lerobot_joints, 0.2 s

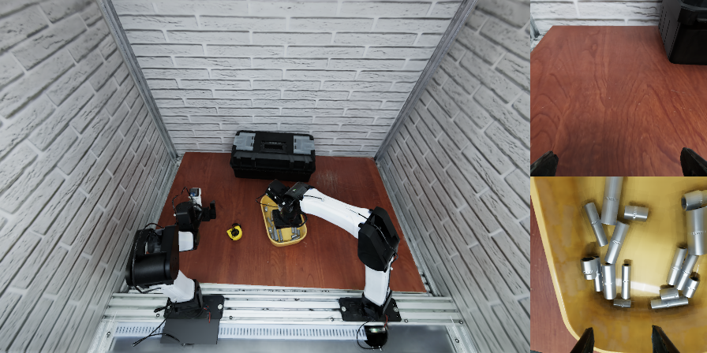R joints 47 112 93 -63 -1 36, 274 -8 105, 7 10 -99, 19 -98 -9, 42. L joints 9 91 22 44 9 3, 387 340 83, 91 -1 -42, 0 -100 1, 93. Camera -113 66 891, 63 0 -78, 1 -100 1
{"right_j1.pos": 47.1, "right_j2.pos": 111.8, "right_j3.pos": 93.0, "right_j4.pos": -63.4, "right_j5.pos": -0.8, "right_j6.pos": 36.4, "right_grip.pos": 45, "left_j1.pos": 9.3, "left_j2.pos": 90.7, "left_j3.pos": 22.4, "left_j4.pos": 43.7, "left_j5.pos": 8.7, "left_j6.pos": 3.4, "left_grip.pos": 100}

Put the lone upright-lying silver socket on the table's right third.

{"right_j1.pos": 47.4, "right_j2.pos": 112.4, "right_j3.pos": 94.3, "right_j4.pos": -65.2, "right_j5.pos": -0.7, "right_j6.pos": 36.2, "right_grip.pos": 45, "left_j1.pos": 9.3, "left_j2.pos": 90.7, "left_j3.pos": 22.4, "left_j4.pos": 43.7, "left_j5.pos": 8.7, "left_j6.pos": 3.4, "left_grip.pos": 100}
